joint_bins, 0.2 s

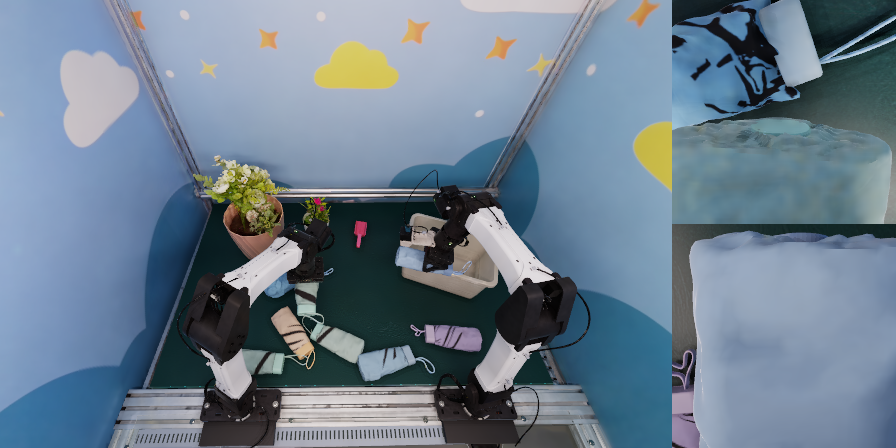R joints 11 102 101 -85 -13 -63, 325 -204 202, 2 23 -97, 96 -27 -5, 50. L joints -30 100 80 -60 -7 -33, 318 147 118, 20 2 -98, 7 -100 -1, 52. Camera -131 66 898, 65 -1 -76, -1 -100 1

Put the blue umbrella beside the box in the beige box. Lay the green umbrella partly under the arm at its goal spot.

102 158 168 113 127 110 20 112 163 172 120 127 123 29
